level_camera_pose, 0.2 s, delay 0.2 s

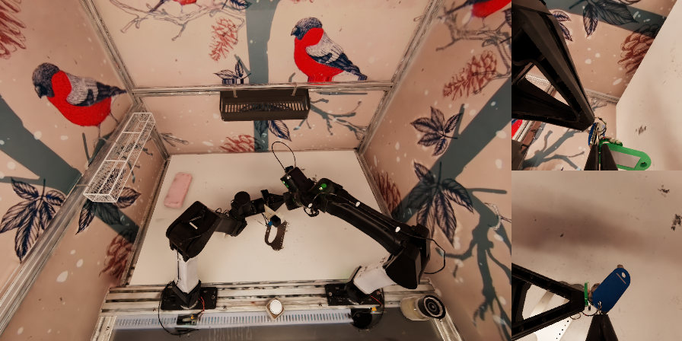R 136 694 431, -8 84 54, 96 -8 28, 2. L 107 718 441, 96 -5 28, 12 96 -26, 2. Camera 899, -1 77 63, 100 2 0
R534673358492584554596492528002 L527680360596495528512596474002

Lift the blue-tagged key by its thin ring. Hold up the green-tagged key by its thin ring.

R534674357492584553595491529000 L527679361596495528513596474000
